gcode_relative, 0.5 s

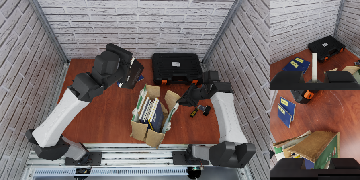R 244 -220 232, 34 45 -83, -47 -68 -56, 11. L 301 50 417, 79 -48 -39, -53 -85 -3, 9. Camera -118 25 928, 54 -1 -84, -1 -100 1

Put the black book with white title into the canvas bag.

T1 G91 G1 X0.0 Y0.0 Z0.0 A0.0 B0.0 C0.0 S0.0
T2 G91 G1 X-111.1 Y-65.4 Z10.1 A-8.2 B1.1 C3.1 S0.0
